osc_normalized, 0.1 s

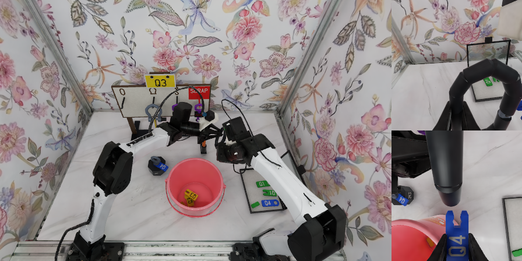R 301 -167 215, 45 21 -87, 0 -97 -23, 25. L 411 -158 218, 2 -97 -24, -100 0 -6, 14. Camera -130 -55 880, 64 0 -77, 0 -100 1

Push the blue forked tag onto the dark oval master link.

[0.003, 0.001, 0.006, 0.001, -0.006, 0.000, 1.00, 0.000, 0.000, 0.000, 0.000, 0.000, 0.000, 1.00]
